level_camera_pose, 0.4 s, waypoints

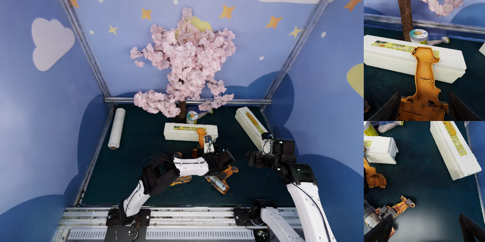R 374 673 348, 1 78 63, 100 -2 0, 95. L 141 769 460, -12 36 92, 99 -6 15, 72. Camera 882, 1 77 64, 100 -1 0
R594668337501578563600498500095 L535692365488536592599494515072

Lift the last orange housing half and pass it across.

R593664339500572569600500500097 L536694365487534593599494516073
